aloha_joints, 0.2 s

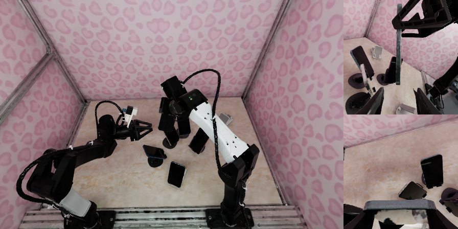R joints 36 105 119 -66 10 40, 392 -55 302, 59 22 -78, -2 -96 -29, 72. L joints -17 93 45 47 63 -29, 336 45 238, 18 -98 -1, -85 -16 50, 43. Camera -120 -64 882, 64 1 -77, -1 -100 -2
[-0.297, 1.628, 0.790, 0.828, 1.101, -0.510, 0.48, 0.633, 1.839, 2.085, -1.149, 0.177, 0.690, 0.79]

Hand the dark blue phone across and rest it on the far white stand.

[-0.311, 1.579, 0.788, 0.634, 1.043, -0.451, 0.49, 0.584, 1.878, 2.098, -1.149, 0.200, 0.669, 0.67]
